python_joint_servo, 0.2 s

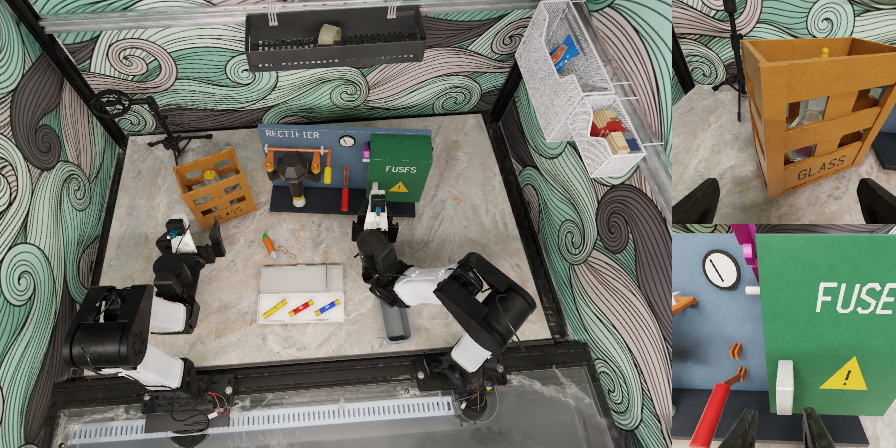R joints 41 96 31 53 47 9, 374 -142 153, 98 -11 -14, -11 -99 -1, 29. L joints -3 93 12 72 -1 -1, 367 289 111, 98 -3 -18, -3 -100 3, 95. Camera -103 -26 992, 46 -2 -89, -7 -100 -1
right.servo_j([0.714, 1.669, 0.538, 0.928, 0.815, 0.161])
right.gripper.move(0.029)
left.servo_j([-0.048, 1.632, 0.201, 1.251, -0.018, -0.025])
left.gripper.move(0.095)

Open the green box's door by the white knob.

right.servo_j([0.716, 1.690, 0.537, 0.937, 0.836, 0.158])
right.gripper.move(0.030)
